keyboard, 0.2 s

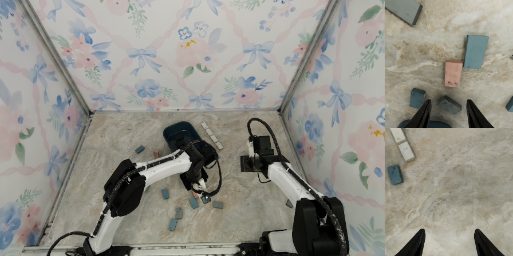R 255 807 452, -2 87 49, 100 0 4, 63. L 10 852 373, 4 100 3, -89 5 -46, 42. Camera 907, 0 78 63, 100 0 0

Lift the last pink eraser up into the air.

R> d4 L> d3 f4 e1 x1
